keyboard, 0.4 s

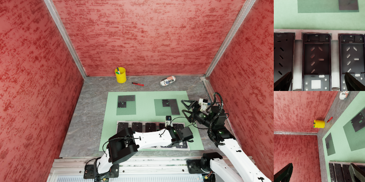R 272 665 388, -60 26 75, 28 95 -11, 94. L 180 808 276, 7 87 49, 100 -5 -4, 91. Camera 883, -1 79 61, 100 2 0

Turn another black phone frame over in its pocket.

R> x1 L> d1 f13
